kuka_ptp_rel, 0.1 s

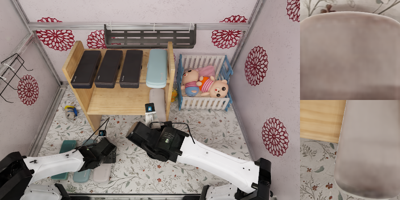R joints 64 78 77 -60 43 43, 235 -76 277, 79 2 -62, 11 -99 10, 91. L joints -45 79 30 -20 -22 -41, 227 164 31, 51 2 -86, 0 -100 -2, 75. Camera -127 -64 883, 64 0 -77, 0 -100 0

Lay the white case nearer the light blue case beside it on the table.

R: PTP_REL {A1 -0.93, A2 0.53, A3 1.54, A4 -1.35, A5 -1.25, A6 1.25}
R: GRIP(91.4)
L: PTP_REL {A1 -0.02, A2 0.28, A3 -0.12, A4 0.31, A5 -0.07, A6 0.01}
L: GRIP(34.0)
